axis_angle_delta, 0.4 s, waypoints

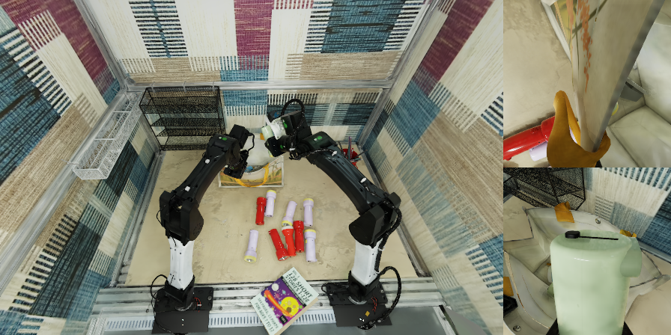R 465 -26 307, 67 42 -61, 51 -86 -2, 35. L 421 97 196, 32 -15 -94, 84 -40 35, 4. Camera -117 58 880, 63 -1 -78, -3 -100 -2

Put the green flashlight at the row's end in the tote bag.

right position: 6.8 7.2 -1.9; rotation: 0.44 -0.90 0.03 9.7; gripper: 0.0
left position: 0.0 0.0 -0.1; rotation: -0.20 -0.55 0.81 0.5; gripper: 0.0
